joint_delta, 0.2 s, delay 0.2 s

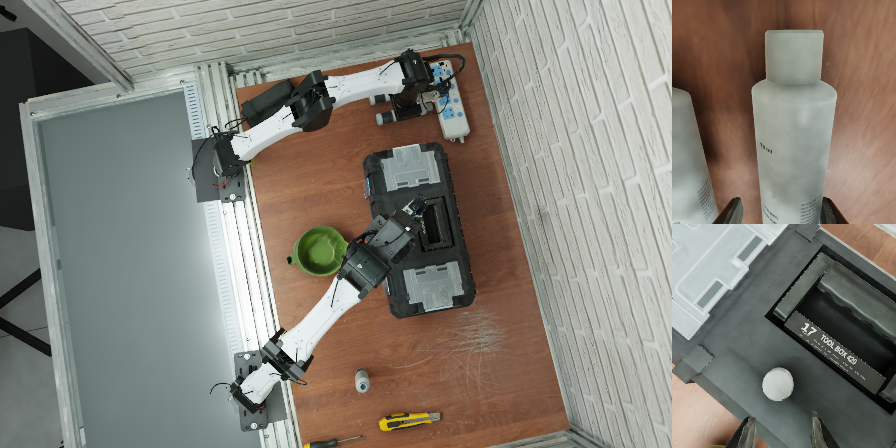R joints 41 128 140 -69 1 0, 410 54 228, 41 36 -84, 66 -75 -1, 33. L joints 11 149 142 -81 0 4, 494 402 35, 2 0 -100, 13 -99 0, 46. Camera 260 -65 1332, 1 13 -99, 99 -12 -1

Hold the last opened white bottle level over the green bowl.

R500500500500500500501 L498277335527548525499
